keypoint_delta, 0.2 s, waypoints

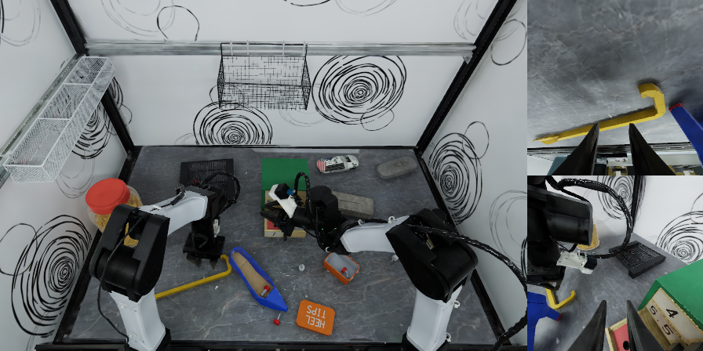R 14 727 481, -87 28 40, 41 0 91, 26. L -156 822 361, -3 97 -23, 99 0 -14, 40. Camera 861, 1 76 64, 100 -1 0

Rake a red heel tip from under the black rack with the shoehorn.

R500500500502500504498500496 L492495493483500497506501509
